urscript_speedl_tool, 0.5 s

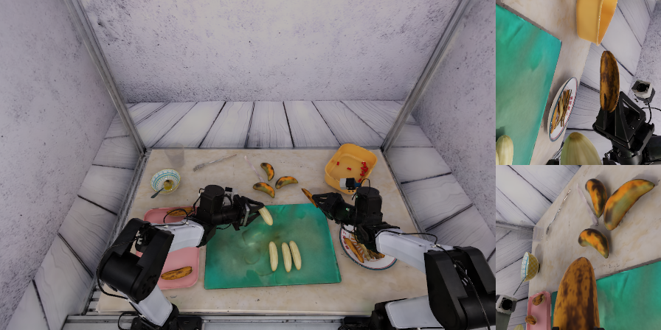R 228 737 495, -62 37 69, 51 86 -1, 16. L 31 740 462, 88 31 36, 22 -93 28, 23. Camera 888, -1 75 66, 100 1 0

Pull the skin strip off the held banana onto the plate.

speedl(in_tool([-0.056, 0.165, -0.194, -0.55, -0.06, -1.32]), a=5) # right
rq_move(213) # right
speedl(in_tool([-0.071, -0.055, -0.002, 1.04, -0.04, 0.45]), a=5) # left
rq_move(191) # left
